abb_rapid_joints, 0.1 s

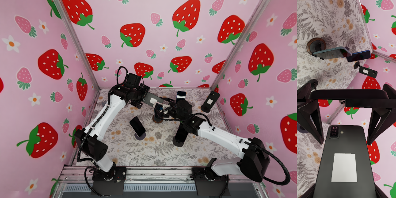R joints 43 79 57 10 -1 -45, 333 5 297, 71 67 -22, 61 -41 68, 72. L joints -27 95 103 -56 7 -84, 379 93 309, 53 -41 -74, 61 -42 67, 95. Camera -114 70 888, 63 0 -77, 0 -100 0
T_ROB_R: MoveAbsJ [43.0,79.4,56.7,9.9,-0.8,-44.7], vmax, fine, tool0;
T_ROB_R: g_MoveTo 71.8;
T_ROB_L: MoveAbsJ [-26.7,95.2,103.3,-56.1,7.2,-83.7], vmax, fine, tool0;
T_ROB_L: g_MoveTo 94.9;

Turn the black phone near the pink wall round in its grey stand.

T_ROB_R: g_MoveTo 60.1;
T_ROB_L: MoveAbsJ [-27.1,95.5,103.7,-56.4,5.9,-84.3], vmax, fine, tool0;
T_ROB_L: g_MoveTo 60.6;
